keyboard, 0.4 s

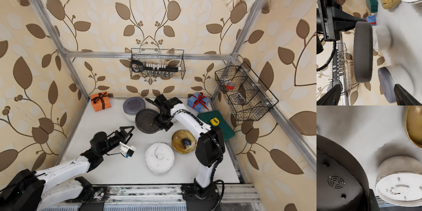R 22 691 423, -25 97 3, 75 21 -63, 3. L -141 669 389, 71 18 68, -25 97 1, 81. Camera 863, 2 75 66, 100 -2 0

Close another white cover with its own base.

R> x3 L> f1
